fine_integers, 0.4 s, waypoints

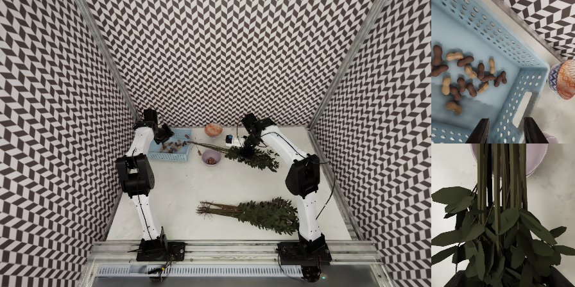R 412 -58 143, 6 35 -94, 98 -20 -2, 72. L 538 326 149, 54 -24 -81, 40 -77 50, 34. Camera -115 55 888, 63 2 -78, 0 -100 -2
41193,-5779,14260,-22327,-18137,-3900,7185,53824,32630,14930,25442,7547,6507,3358

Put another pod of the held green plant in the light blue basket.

41197,-5778,14265,-22366,-18107,-3934,6788,50074,26877,20365,24283,7288,4521,3354
